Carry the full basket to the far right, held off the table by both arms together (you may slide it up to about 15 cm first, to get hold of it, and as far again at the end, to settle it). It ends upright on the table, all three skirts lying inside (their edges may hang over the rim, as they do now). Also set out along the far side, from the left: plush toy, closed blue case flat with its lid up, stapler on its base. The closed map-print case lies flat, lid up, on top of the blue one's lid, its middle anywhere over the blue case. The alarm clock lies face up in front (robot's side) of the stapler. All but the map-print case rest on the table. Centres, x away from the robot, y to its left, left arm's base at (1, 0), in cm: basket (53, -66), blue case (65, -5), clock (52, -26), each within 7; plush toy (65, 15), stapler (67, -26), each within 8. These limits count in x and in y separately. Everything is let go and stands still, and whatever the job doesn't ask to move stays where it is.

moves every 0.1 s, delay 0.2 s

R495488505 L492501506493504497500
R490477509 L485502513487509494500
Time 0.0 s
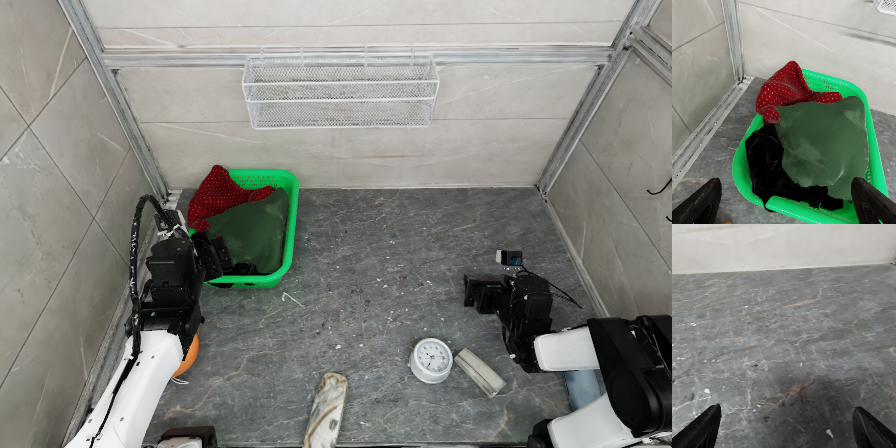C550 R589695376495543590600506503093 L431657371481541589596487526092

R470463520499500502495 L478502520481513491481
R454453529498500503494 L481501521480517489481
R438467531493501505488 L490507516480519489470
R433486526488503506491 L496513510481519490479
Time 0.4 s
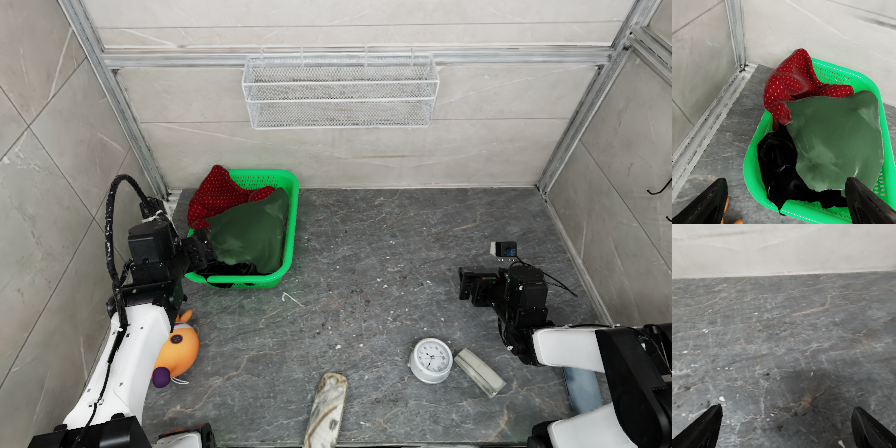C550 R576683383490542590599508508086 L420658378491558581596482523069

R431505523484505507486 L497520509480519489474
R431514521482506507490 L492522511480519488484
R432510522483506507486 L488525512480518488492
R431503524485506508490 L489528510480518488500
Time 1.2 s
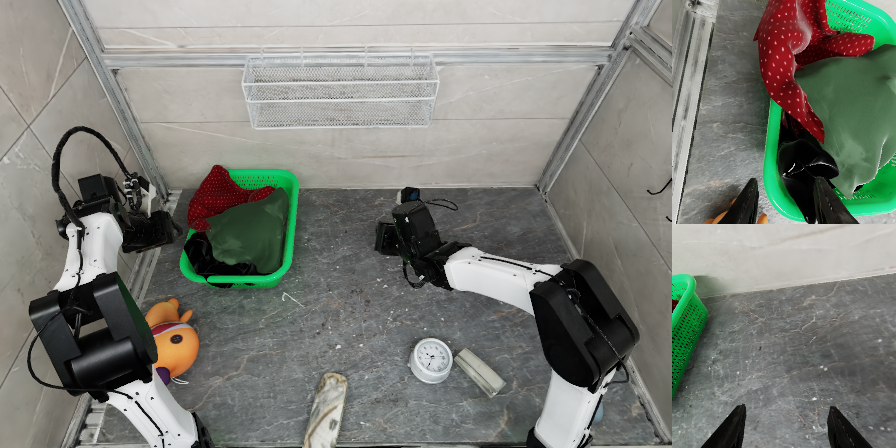C550 R523678402479559578596526507052 L406675392526583549594468505038

R448509513486504504490 L503519490487511490500
R456510509487503503494 L507505489493507493500
R470511504489502501495 L509498488496504495500
R477511501490502500500 L507495493499503496500
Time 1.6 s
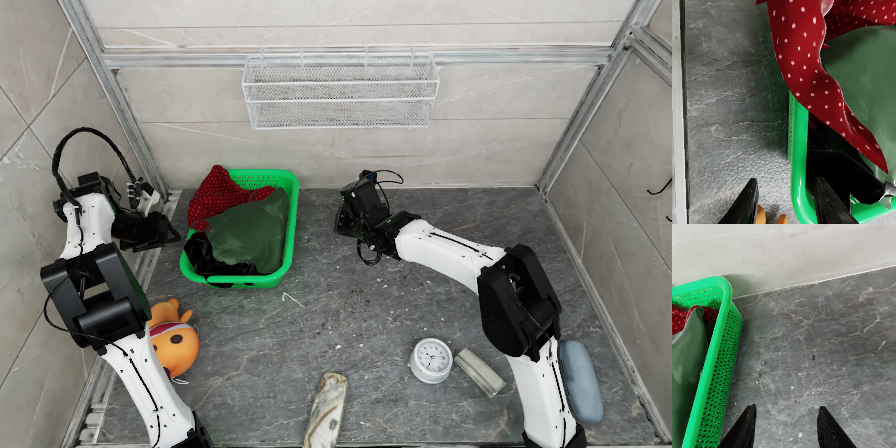C550 R505678409476564573594533503041 L404683392535586536592462502038

R488511497492501499500 L505495495500502497500
R494510495494501499500 L504494497500502497500
R498509494496500499500 L503495498
R497506496 L501495499
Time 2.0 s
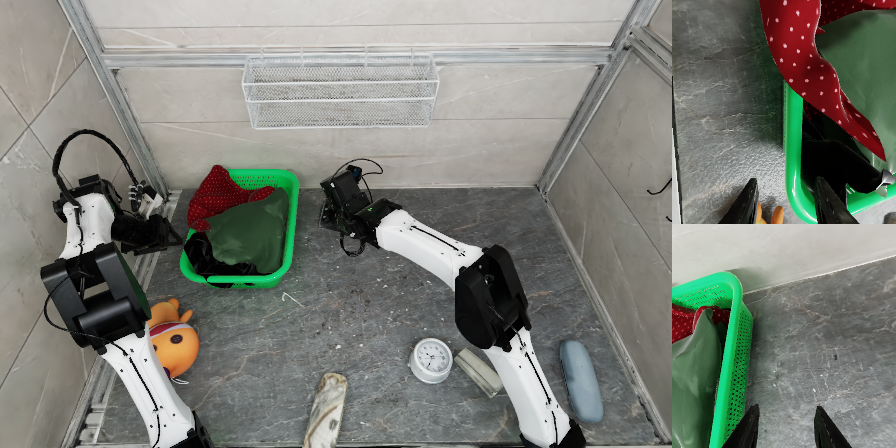C550 R500679410476569569594534499040 L406682391538586534592460500038

R497505497 L500498500
R497505497
R497504498
R497504498
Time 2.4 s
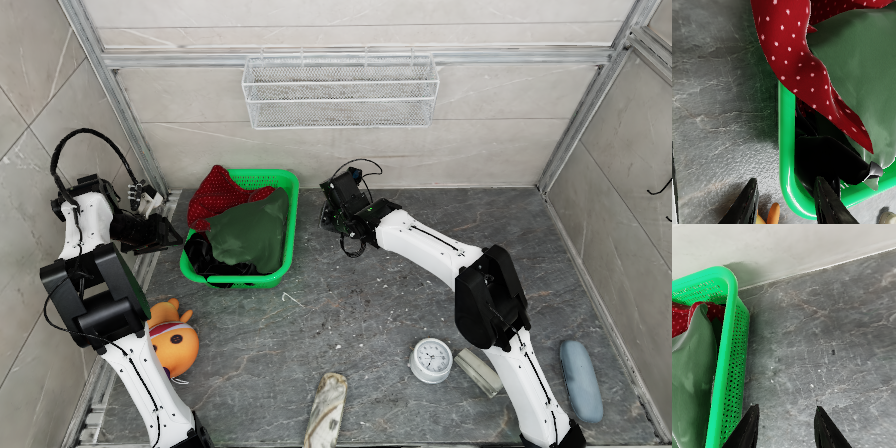C550 R500679409476569568594534498040 L406681390539586534591459500038

R498503499
hold
R500498501
R500497502
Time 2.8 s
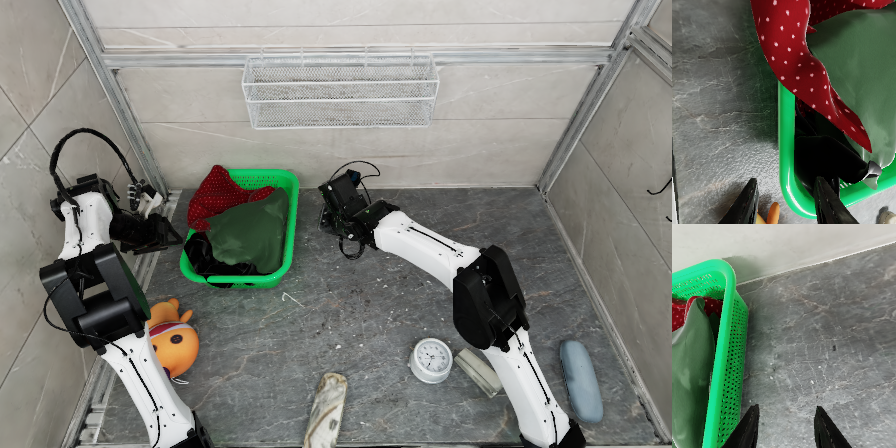C550 R499681409476570567594533499040 L406681390539586534591459499038

R500497501
R500497501
hold
hold
hold
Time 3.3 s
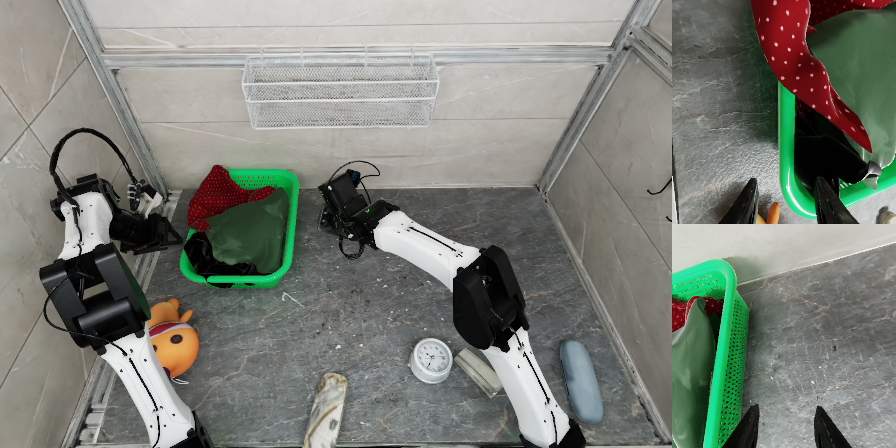C550 R499681409476570567594533499040 L406681390539586534591459499038

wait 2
L504511505
L509520510
L514530513
L517538513
L517537512498499499495
L513534511498498500495
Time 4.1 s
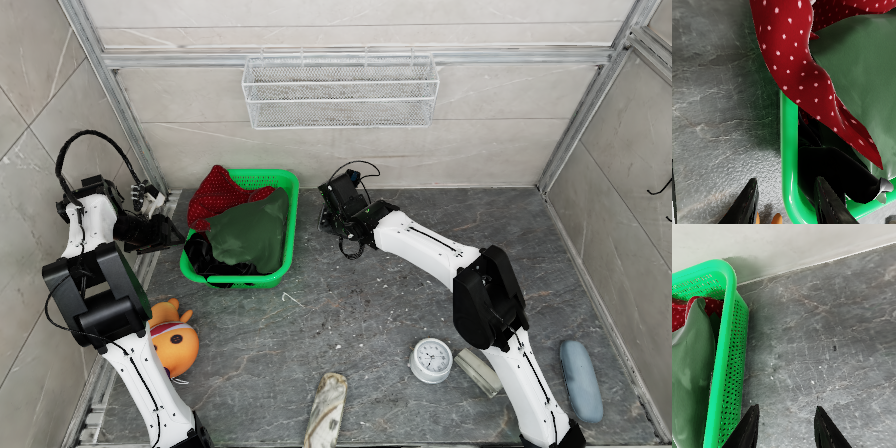C550 R499681409476570567594533499040 L409687394539585535591459498037

L509527509499498500492
L507524508499498501495
L505520504
L504516501497498500500
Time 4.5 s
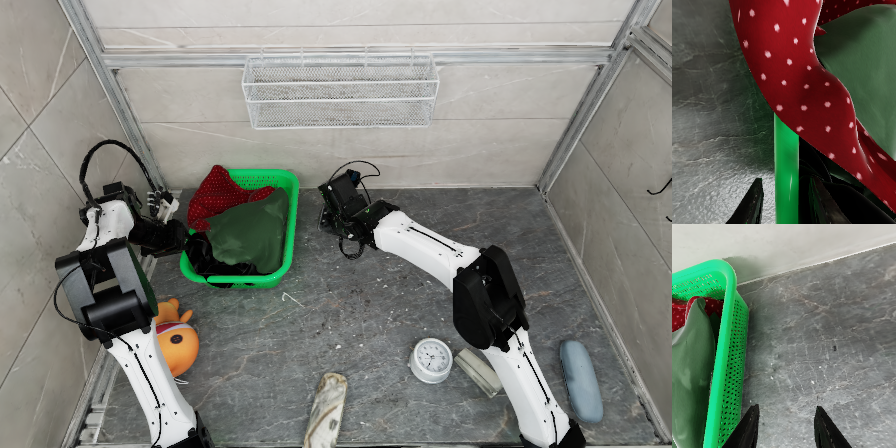C550 R499681409476570567594533499040 L412693397539585536591459498029

L503513499497499500500
L502512497497499500500
L502511497497499500500
L503511497497499500500
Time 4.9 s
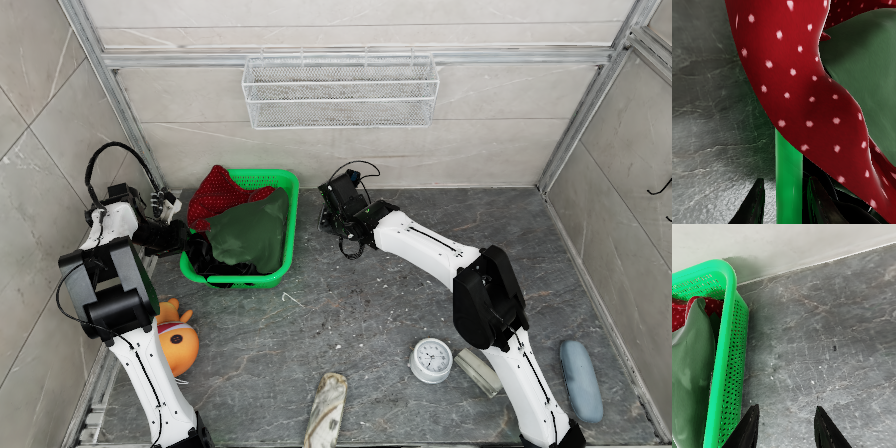C550 R499681409476570567594533499040 L412694398539584537591459499029

L503510496497499500471
L503507497497500501471
L502504498498500501486
L502504498498500501486
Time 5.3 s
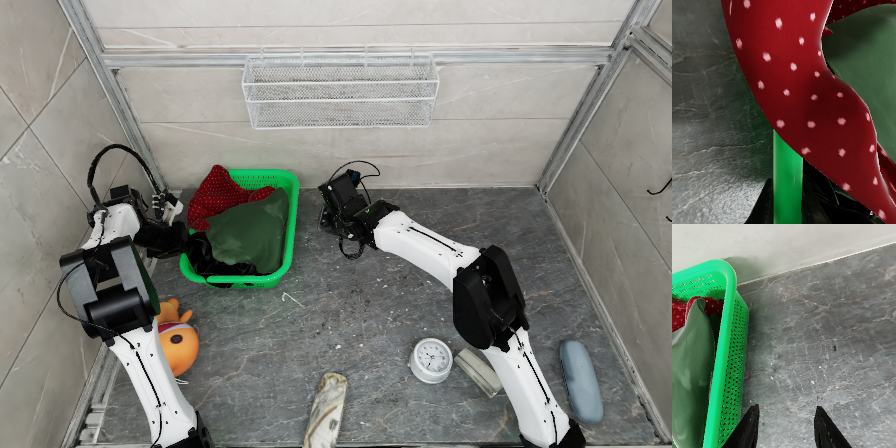C550 R499681409476570567594533499040 L413695398540584537591458499015

L502504498498500501486
L502504498
L502504498
L502504498
L502504498
L502504498
L502504498
L502504498
L502504498
L502504498
L502504498
L502504498
L502504498
L510503497
L518502497
L529502496
L537502495
L541501494
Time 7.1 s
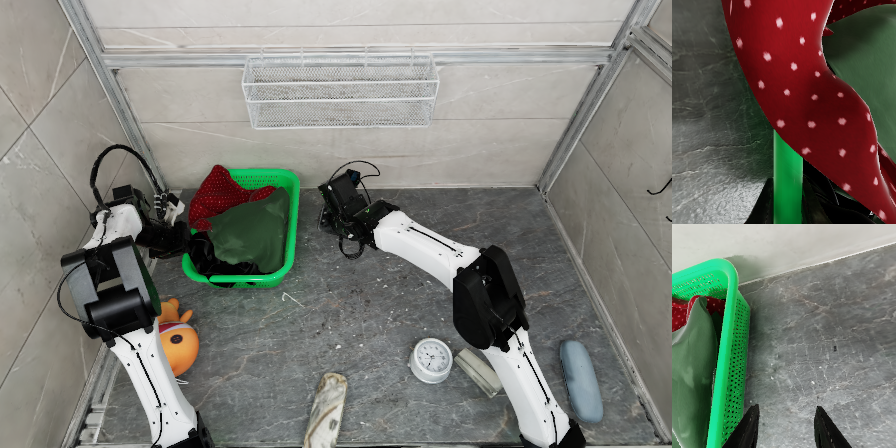C550 R499681409476570567594533499040 L416695398539584537591458501015

L542501493498502501490
L536501492498502501490
L531501492
L519501492
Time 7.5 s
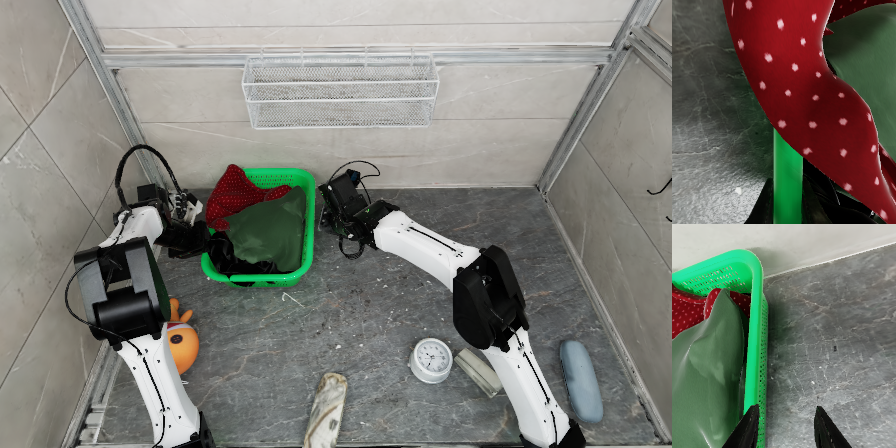C550 R499681409476570567594533499040 L429695398538584538591458501015

L510501493
L505501493498502501490
L503502492498502501490
L503502491497502501490
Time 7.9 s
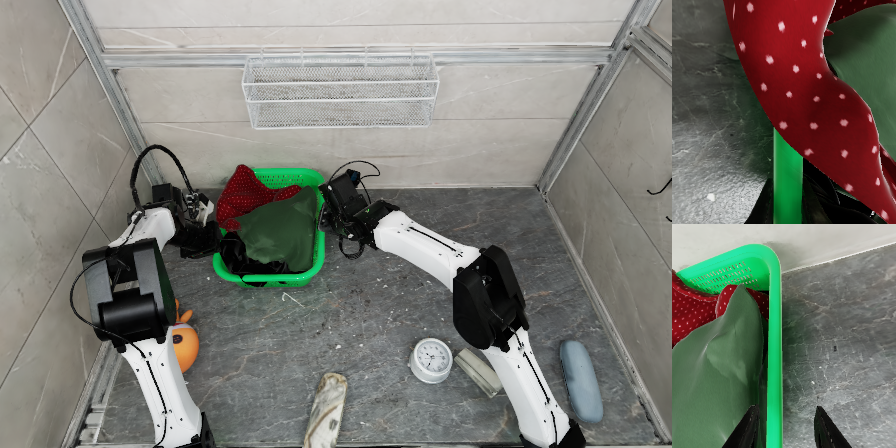C550 R499681409476570567594533499040 L432695398538584538591458501015

L504502491497502501490
L503501492498502501490
L503501493498502501490
L503501493498502501490
L502501494498502501490
L502501494498502501490
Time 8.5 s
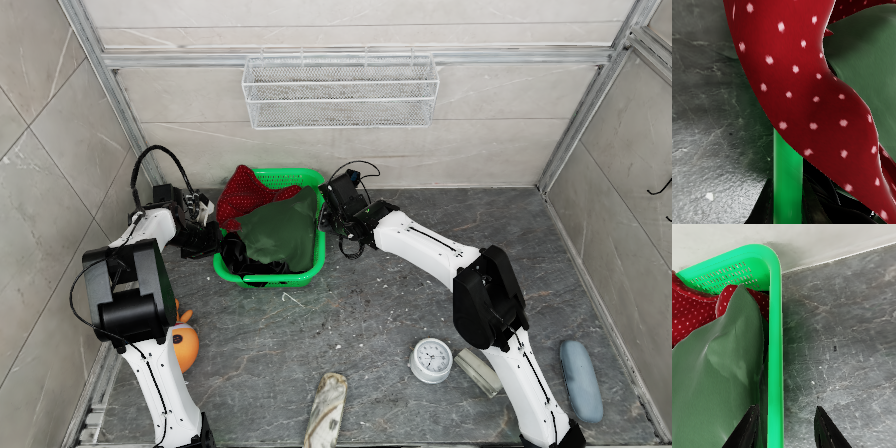C550 R499681409476570567594533499040 L432695398538584538591458502015

L501501494498502501490
L501501494
L500501495
L499501496
L499501497
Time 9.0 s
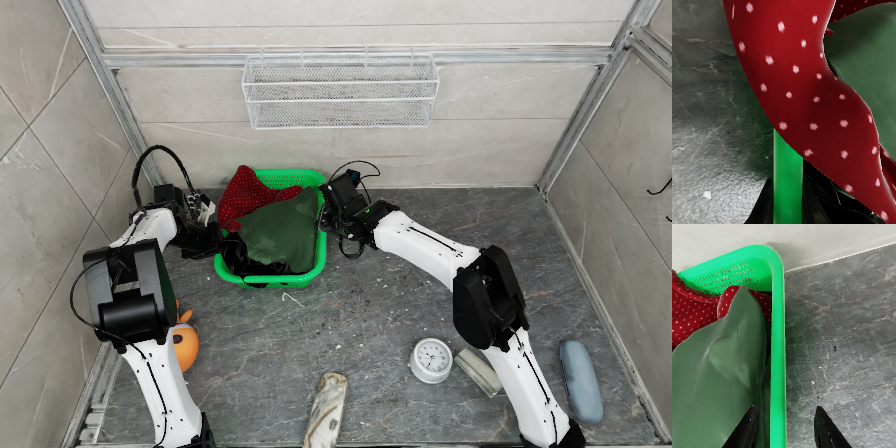C550 R499681409476570567594533499040 L433695397538585537591458501015

L498501498
L498501498
L498501499
L498501499
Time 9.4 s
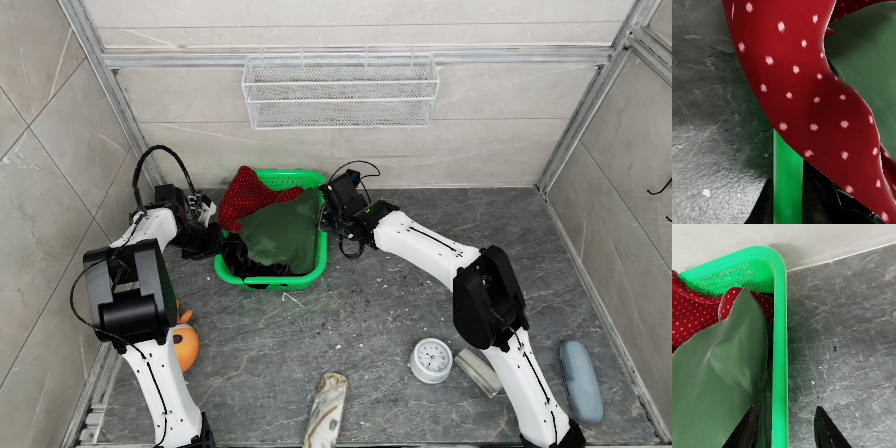C550 R499681409476570567594533499040 L433695397538585536591459500015

L498501499
L498501500
L498501500
L498501500
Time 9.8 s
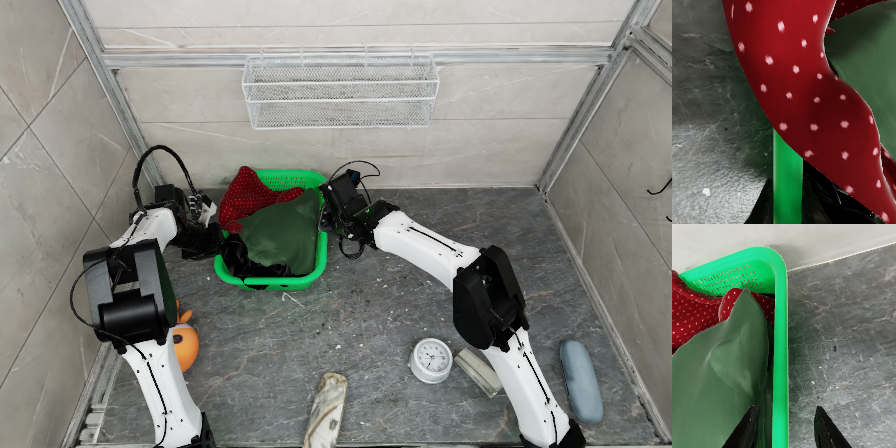C550 R498680409476569568594534499040 L433695396539585536591459500015

hold
L498501500
L498501500
hold
R496510505
R492520510
R489531513
R487545514
R490555511496500496495
R492553509496500496495
R493542507497500497492
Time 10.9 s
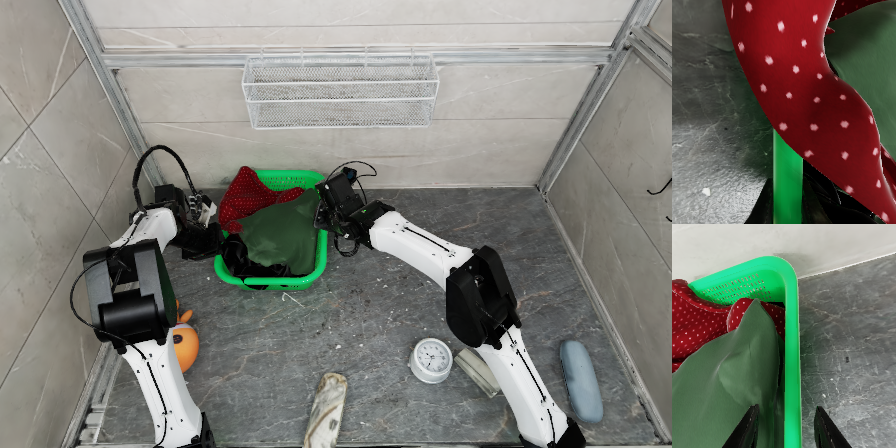C550 R495686413475568569594535499037 L433695396539585536591459500015

R494534506498500498494
R495526504
R497524502
R499523500
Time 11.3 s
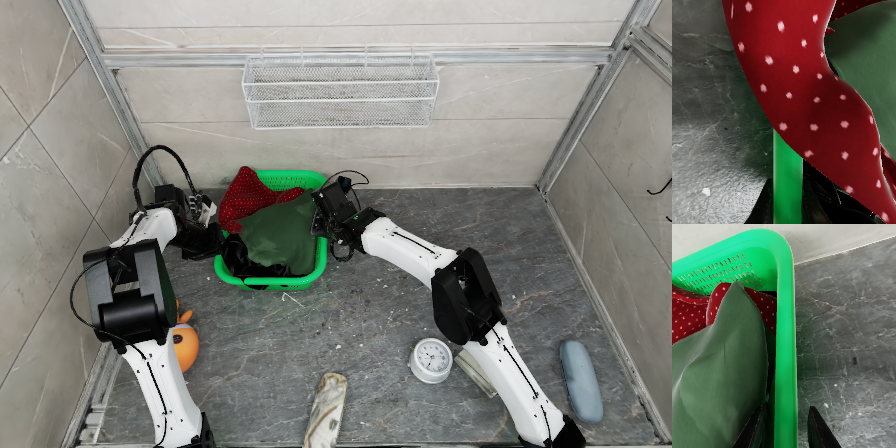C550 R493691415475569569594535499030 L433695396539585536591459500015

R499523500498500498500
R499523500
R499523500498500498500
R498521499498500498470
R497515498498500498470
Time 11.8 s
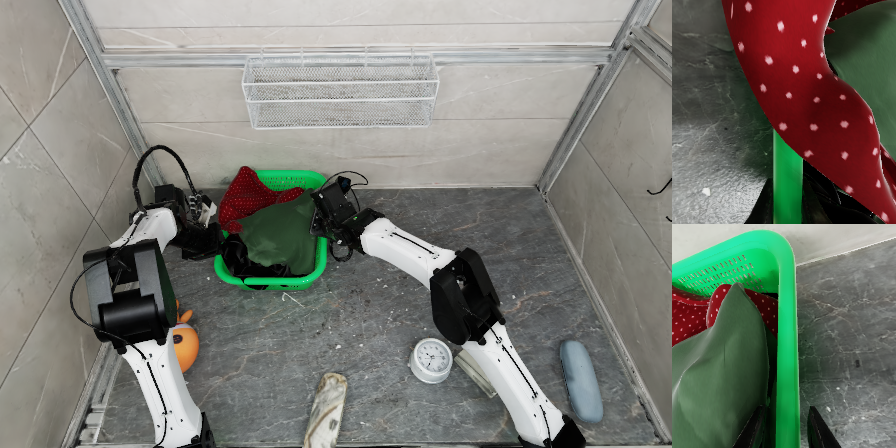C550 R493693416475568569594535499023 L433695396539585536591459500015

R498510497498500497486
R497510497498500498486
R497510496498500498486
R498510496498500498490
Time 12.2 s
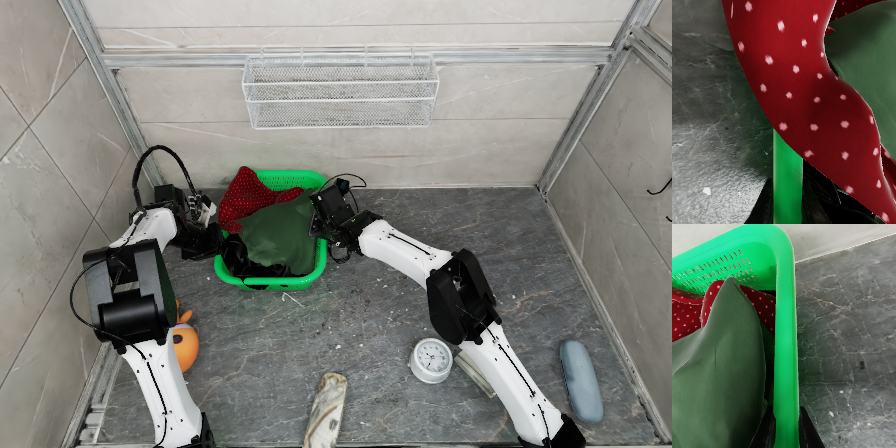C550 R492694416475568569594535499016 L433695396538585536591459500015

R498510496498500498490
R499510496498500498490
R499510495498500498490
R499510495498500498490
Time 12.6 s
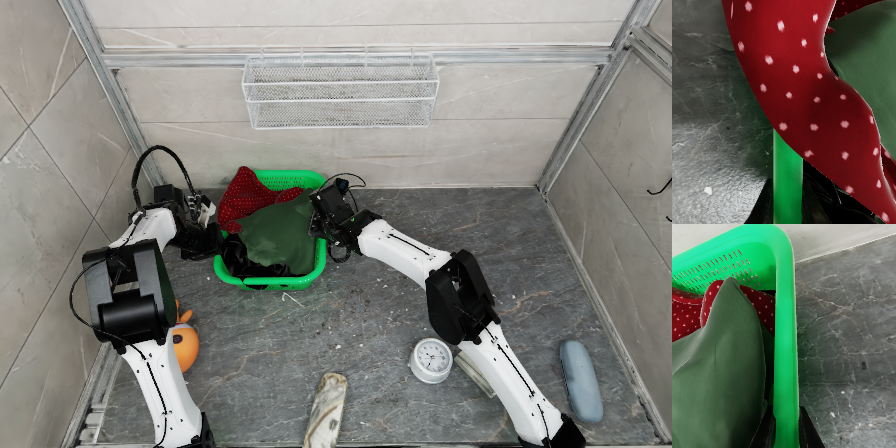C550 R492694416475568569594535499016 L433695396538585536591459500015

R499509496
R499510496
R499509496
R500509496
R500509496
R500509496
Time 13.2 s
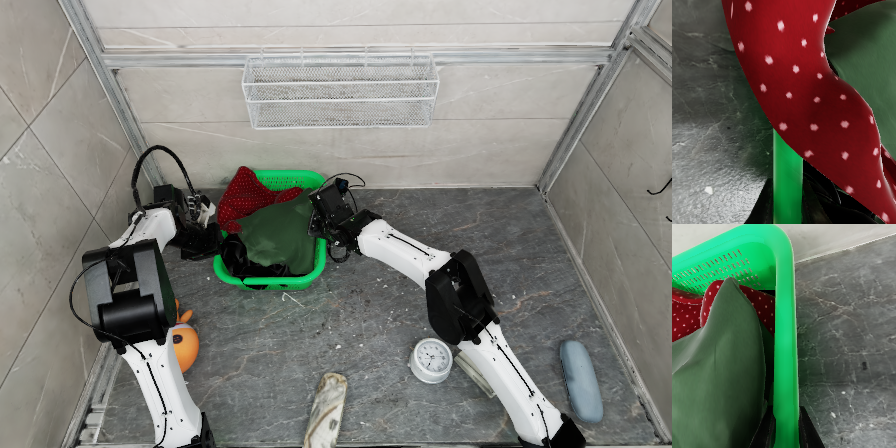C550 R492694416475568569594535499016 L433695396538585536591459501015

R500509496
R500509496
R500509496
R500509496
R500509496
R500509496
R501493496 L502488500
R502478497 L503475499
R507462496 L507459498
R512447495 L512444499
R533445496 L533443500503501499490
R553444498504500499490 L553444503507501499490
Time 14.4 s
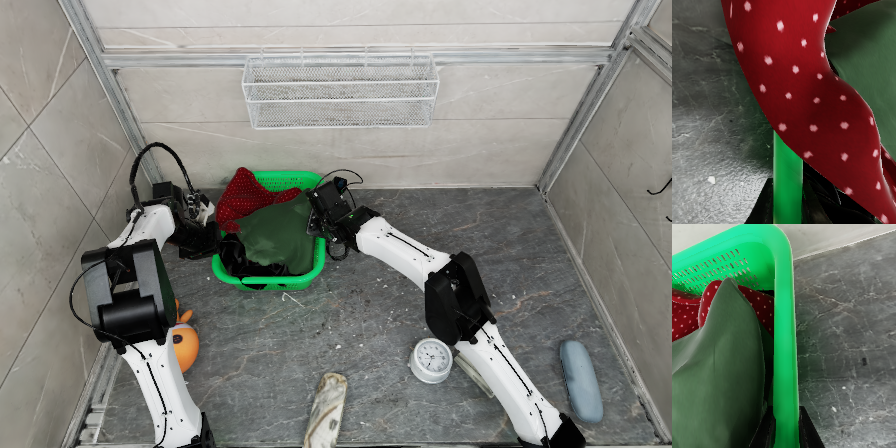C550 R492692414476573565594533497016 L433692394537588529592460504015

R572447498505500500490 L573450505510501498490
R581447500507499501490 L584454507511501496490
R581450504509499502490 L585457511514500496490
R578451507511499503490 L582459515516499495490
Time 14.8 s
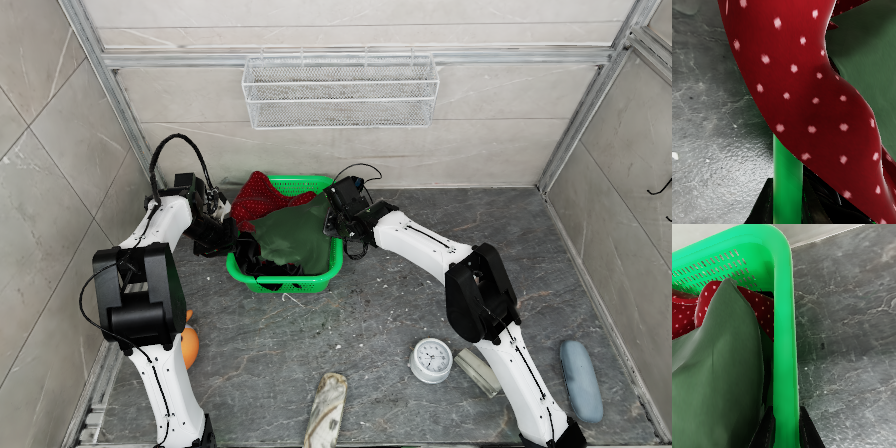C550 R512690410480577560595530494016 L453689389535591522593463505015

R576451508512499504490 L580460515516499495490
R576451507512499504490 L580459516516499494490
R578450507512499504490 L581458516516499493490
R579450507512499504490 L583459517516499493490
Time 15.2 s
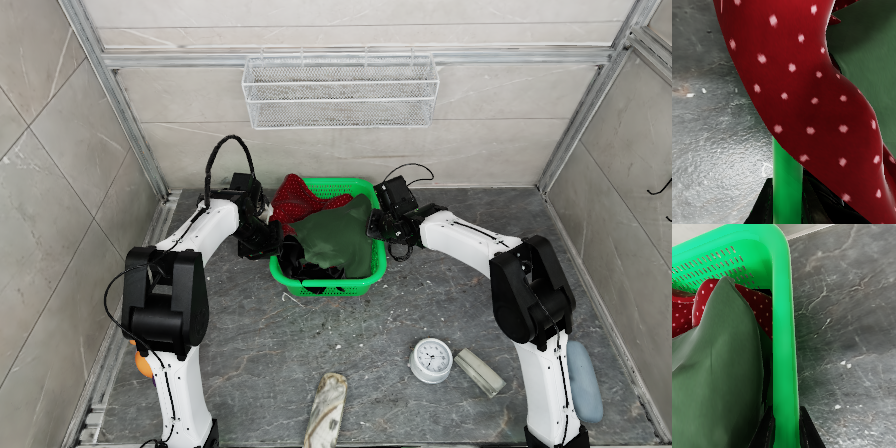C550 R533690409480578560595530494016 L473689388533592521594466504015

R581451507513500504490 L584459520517500492490
R583451507513501503490 L586461522517501492490
R584450507514501503490 L586463522516501491490
R583450506514501503490 L586463520515500491490
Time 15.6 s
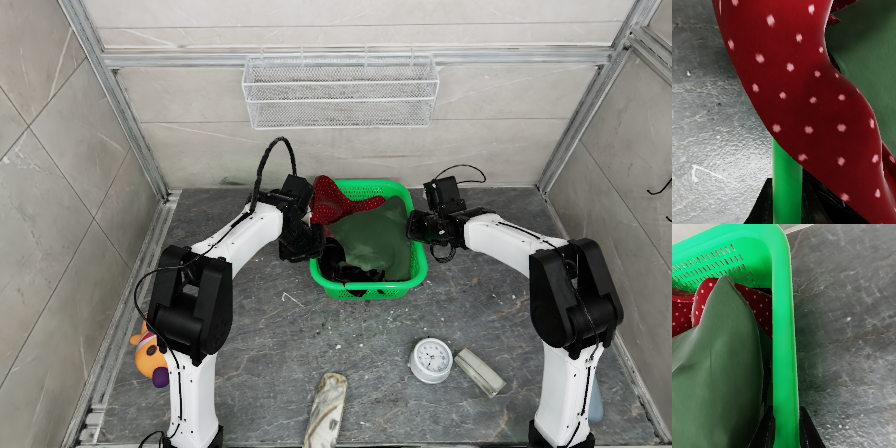C550 R556690407478578558595531495016 L496689386531593522595468504015

R583450505514501502490 L586463518514500491490
R581450503514501502490 L585463516513500491490
R580450502515501501490 L584465514512500491490
R579450501515500501490 L583466511511499491490
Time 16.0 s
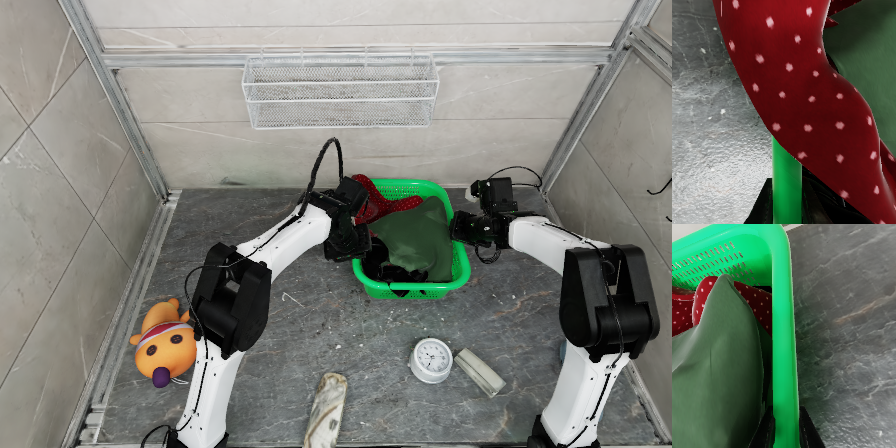C550 R584691407477578558594533492016 L524689387530592525595468501016

R567460501515500501490 L571477510510499490490
R554471502514499500490 L559488509509498490490
R533483505514498500490 L539499510508497491490
R522495508514498500490 L527506513507497491490
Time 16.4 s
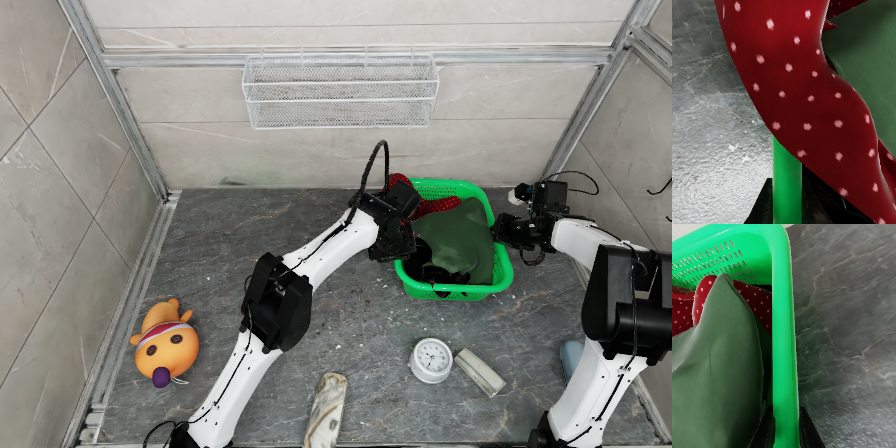C550 R604692405478577560594534491016 L544692387532591528595468498016

R513500508512498500490 L519509512506497492490
R511503506510499500490 L516511510504498491490
R509499503507500500490 L515503508502498491490
R508498502505500501490 L514504506501499492490
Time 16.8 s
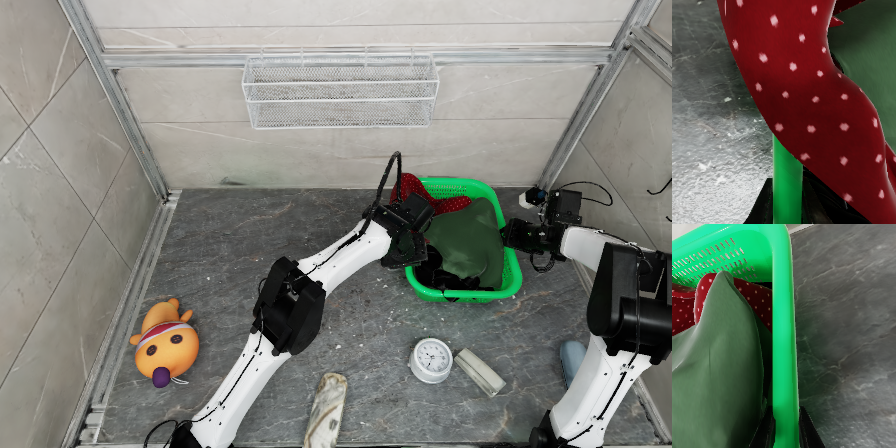C550 R606694407477572565594534495016 L546695388531589533595468497016

R508499500503500501490 L513504505500499492490
R509499499 L513504505500499492490
R508499498 L513504504500500492490
R508499497 L513504504499500492490
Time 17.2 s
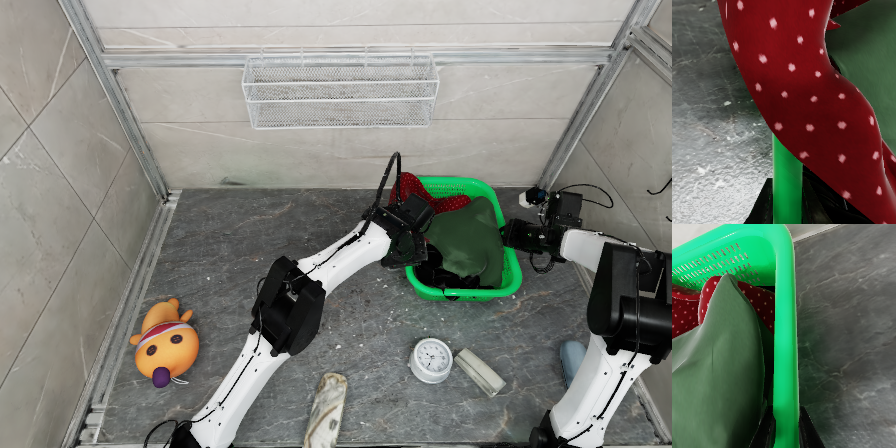C550 R606694408476571567594535497016 L546695389532588534594467497016

R508499497 L513504503499500493490
R508499497 L513504503499500493490
R508499497 L513504503499500493490
R508499497 L513504503499500493490
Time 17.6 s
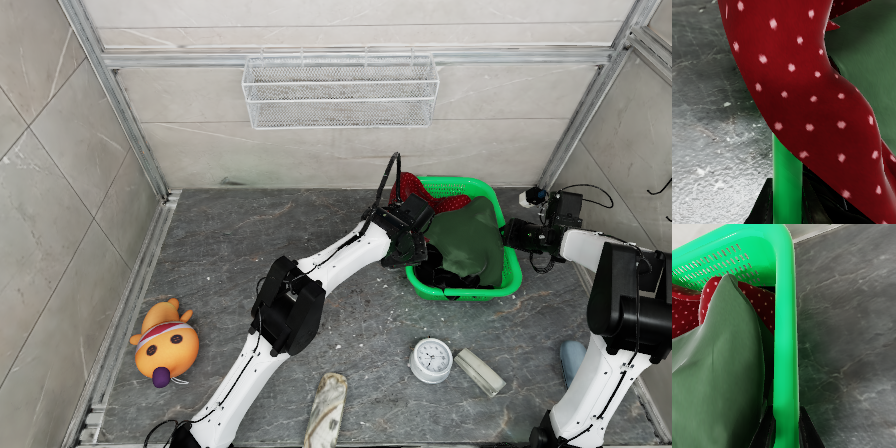C550 R606694408476570567594535497016 L546696389532588535594467497016

R508499497 L513504503499500493490
R508499497 L513504503499500493490
R508499497 L513504503499500493490
R508499497 L513501503499500493519
R508499497 L513499503499500493519
R508499497 L513498503499500493515
R508499497 L516486506501500489500
R508499496 L512469504503499488500
R508499496 L507461501503499487500
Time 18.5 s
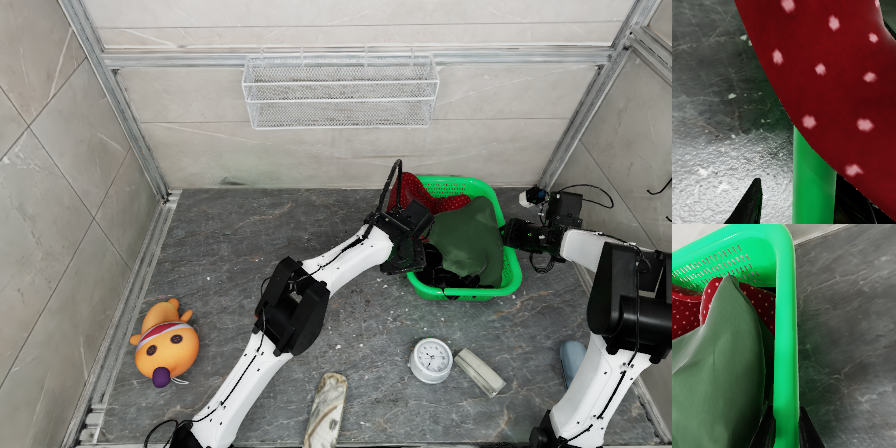C550 R606694408476570567593535497016 L545701387528591531596471498033

R508499496 L498443493503499488500
R508499496 L490424486503499488500
R518499499 L471417475502499490500
R529499502501503498490 L454416470503497492500
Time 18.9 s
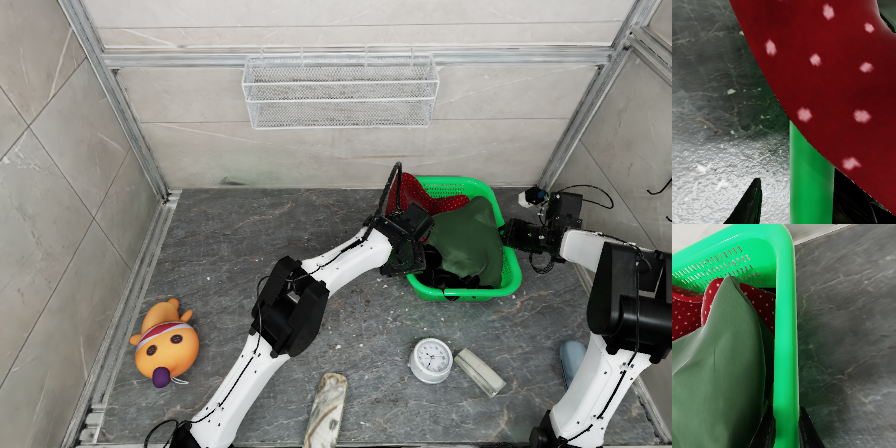C550 R605694408472569567593538499016 L544697383529590532595470498034

R542499506501504497490 L436430465503495495500
R558498510501506494490 L421447464502492499500
R564499511500506493490 L423460469504491498505
R557500508500504493490 L438462476507492494505
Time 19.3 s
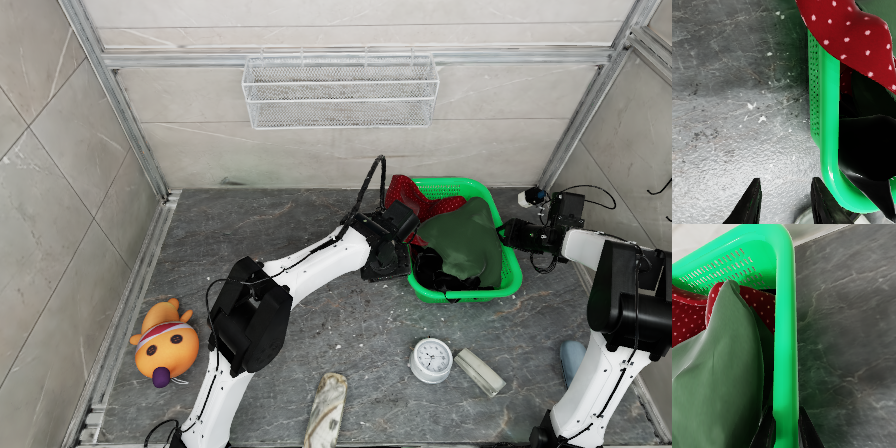C550 R609694410469567567591542500015 L523686369521593529597477501034

R544500506499502493490 L453462481509494491509
R536500504499500493490 L460462485510494490507
R526500501499500493490 L470464491511495489509
R520500499499501493490 L477467495510496489506
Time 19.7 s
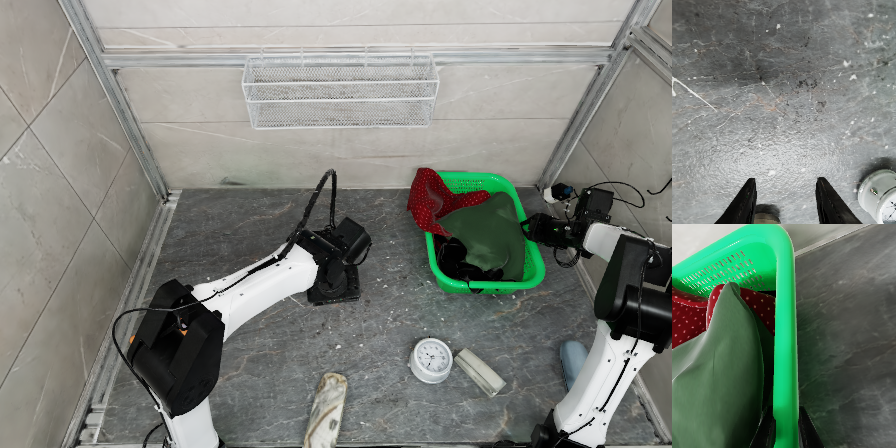C550 R623694414471567569591541498015 L496684355510595529599487508046

R516500497499501493490 L476470493509496489510
R515500497499501493490 L470472490509495490507
R515500497499501493490 L459474483509494491509
R515500497499501493490 L453474480510494492506
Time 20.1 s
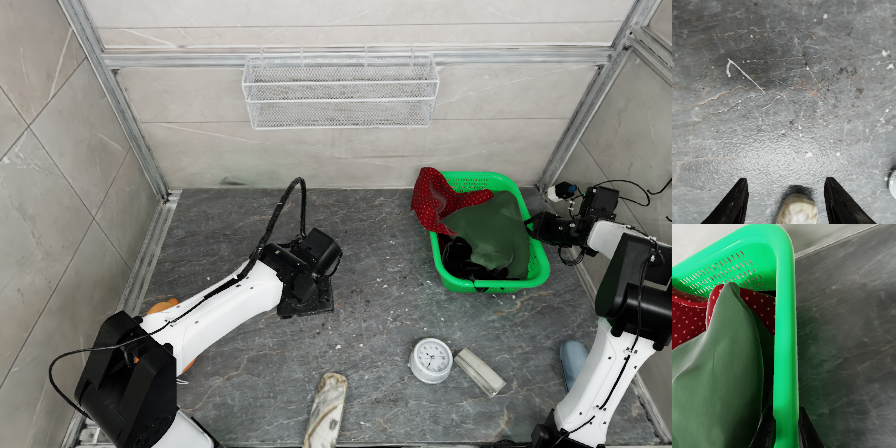C550 R624694414471567569591541498015 L484683348506595529599491510056

R514500497499501494490 L456476481510494493505
R512500498499501494490 L463479484509496493500
R510500499499501495509 L472482490509497493500
R507500500500501496500 L476484492509497492500
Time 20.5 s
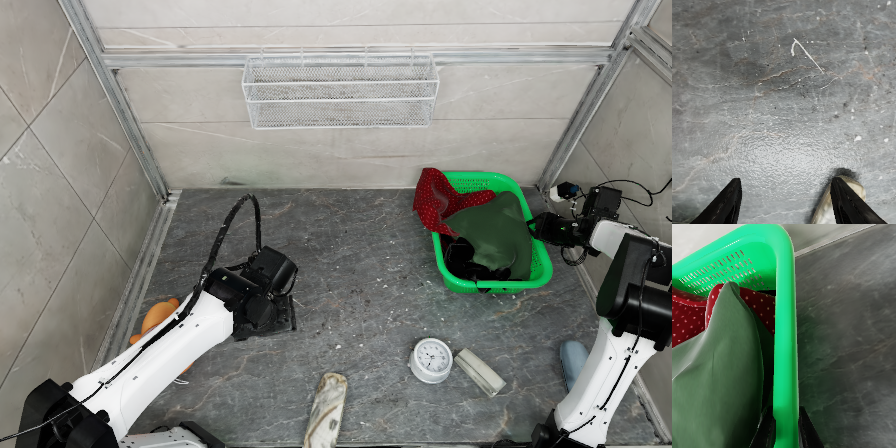C550 R626694413472568568592540498015 L465681337500595531599495516063

R506500501500501496514 L469485488509497493500
R503500501500502500512 L461485484510497494500
R501487498500502500507 L452487479510497495500
R499473495501501499500 L451489476510499496500
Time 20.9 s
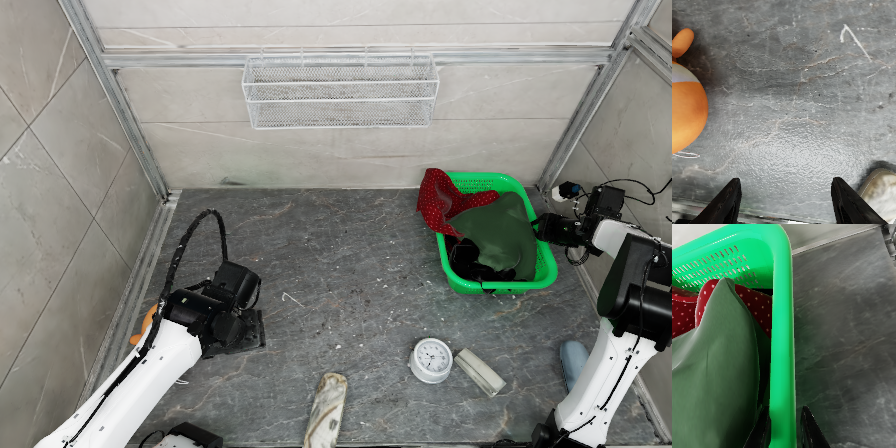C550 R629695413479571568595530498028 L446681327492595530597500524063

R499457488500501495500 L455491479510501496500
R498440481501501492500 L462492484511505497500
R485437461500501494500 L467491491513508498500
R472437445500500497500 L468491496515510500500
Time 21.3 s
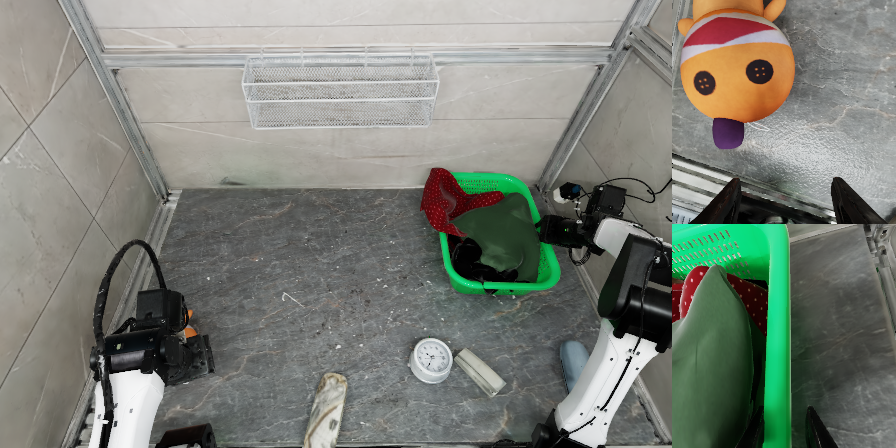C550 R633692407490578562598518494028 L426683313488596524593503537063

R463451434499499501512 L472488504517511502500
R459465434497499504512 L474486510518512505500
R462478444497498507522 L483484520518512506500
R465484453498498508516 L489483525518511506500
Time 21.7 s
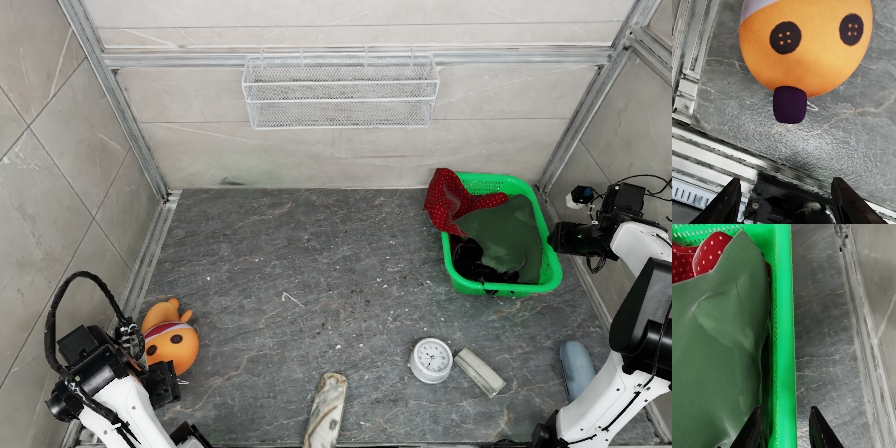C550 R630682385501584554599505490042 L418685304491597523593500536063

R468485459500498509525 L492482527518507506500
R470486461501499509518 L492481527518504506500
R472487456501499508522 L491482526518501505500
R473489451501500508514 L491482526518500505500
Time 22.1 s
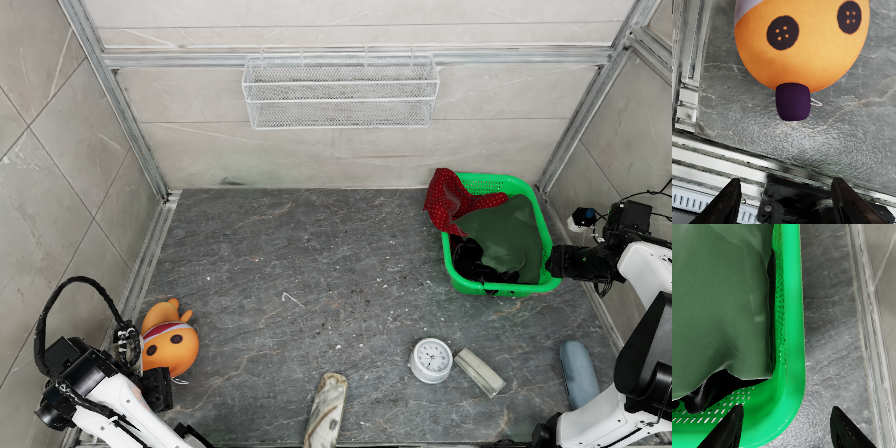C550 R627683370503589545599502488070 L418685304493597524596500529063

R476491454501499508510 L491482524517500505500
R477493462502499508500 L492485521514500504500
R480496465502499508500 L494488516510500503500
R481500462502499508500 L495491511507500502500
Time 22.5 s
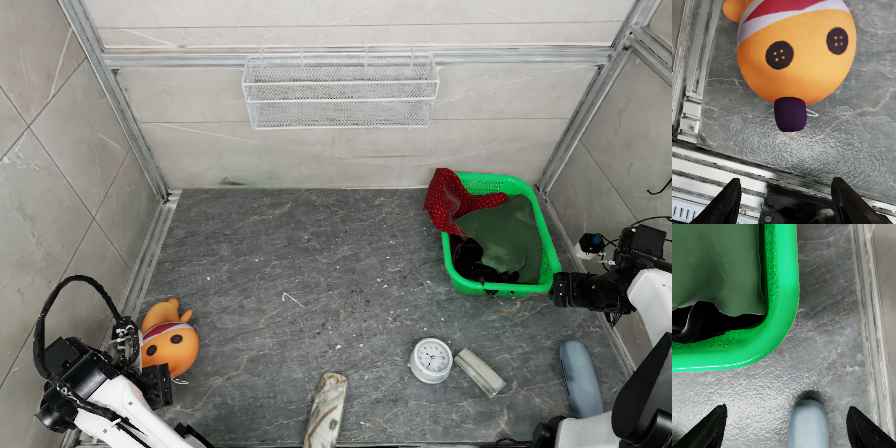C550 R627684351507593536599498486086 L416683309490593534596500528063

R486505452501500508500 L496493507504499502500
R490509445500500507500 L498495503
R491512448500499506500 L499498501
R491512455501497506500
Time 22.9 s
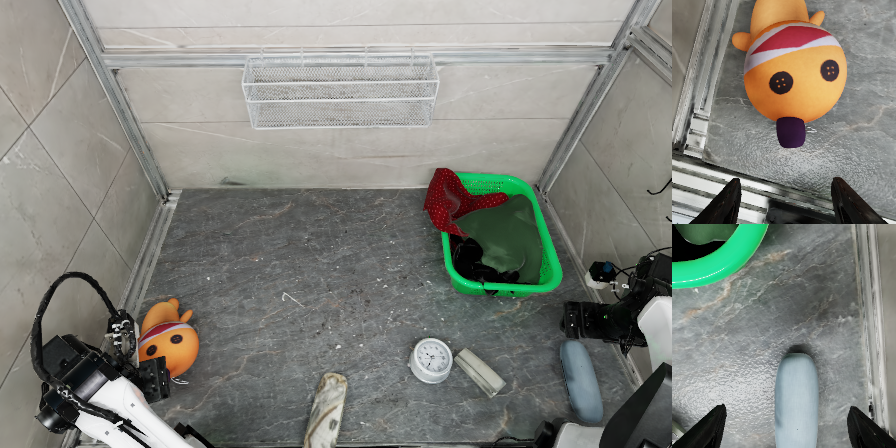C550 R630690330510596526598495483086 L415681311488591539596500529063

R490508470504496506500
R490505481506496505500
R487500498509496505500
R486496510511497505500
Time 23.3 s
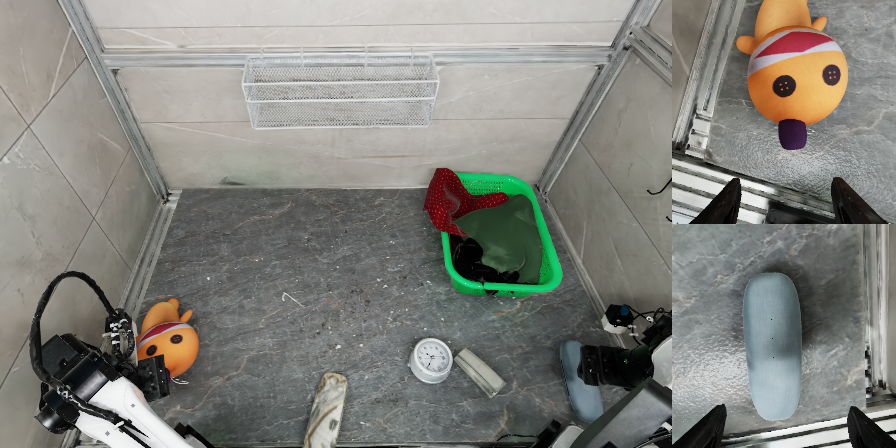C550 R633695314509598516598493483086 L415681311488591539595500530063

R485493518513498505500
R485492519513500505500
R485492519514501505500
R485492520514502506500
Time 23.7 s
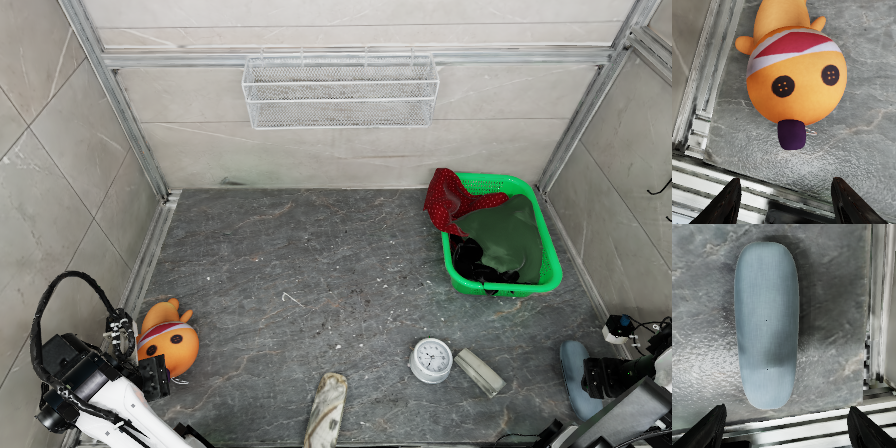C550 R633695313509598515599493487086 L415681311488591539596500529063

R486493519513502506500
R487496518511501507500
R488498516509500507500
R490498513508499505500
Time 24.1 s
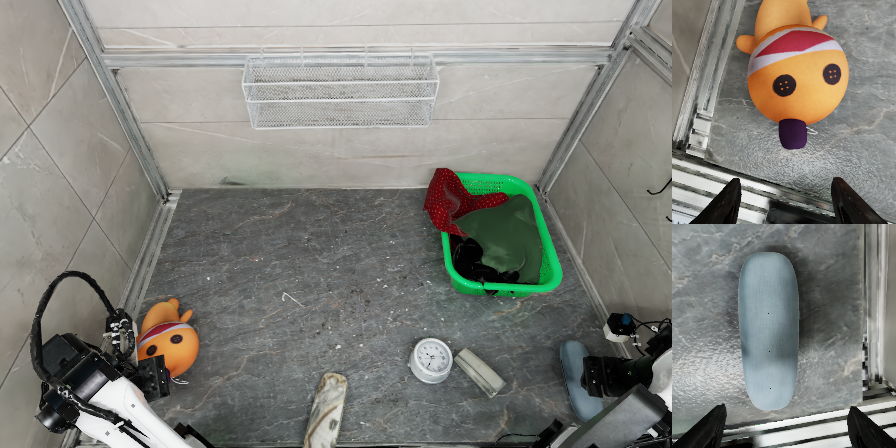C550 R632694314510598520599493484086 L415681311488591539596500530063

R493498510506499504500
R496498507505499503500
R498499504503499501500
R500499502
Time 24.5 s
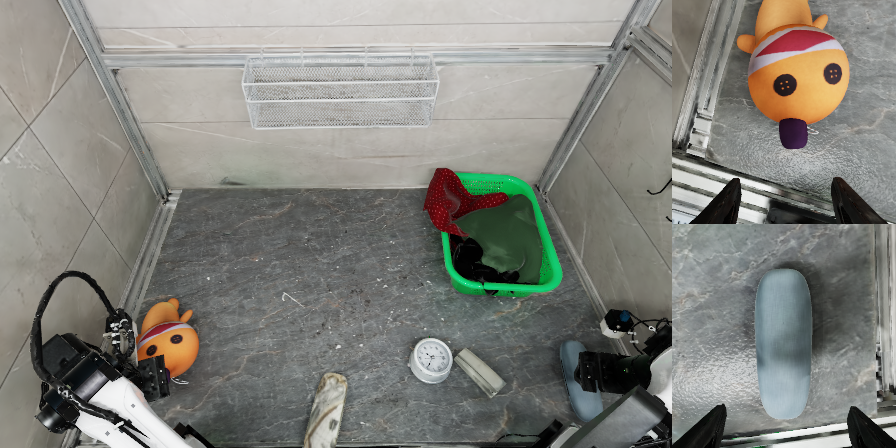C550 R629694317505597525599499484086 L415681311487591539595501530063

hold
hold
hold
R503509503 L502509503
